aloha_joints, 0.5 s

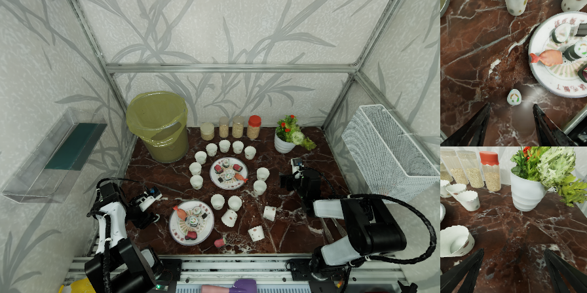R joints 5 89 23 38 1 -6, 382 -272 70, 88 7 -46, 13 -99 9, 94. L joints 36 65 38 -56 26 77, 192 343 75, 34 -31 -89, -70 -71 -2, 64. Camera -115 56 875, 63 0 -77, 0 -100 0
[0.620, 1.126, 0.655, -0.976, 0.454, 1.342, 0.68, 0.089, 1.549, 0.396, 0.670, 0.014, -0.108, 1.00]

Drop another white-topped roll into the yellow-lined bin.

[0.619, 1.131, 0.652, -0.985, 0.467, 1.345, 0.69, 0.089, 1.549, 0.396, 0.670, 0.014, -0.108, 1.00]
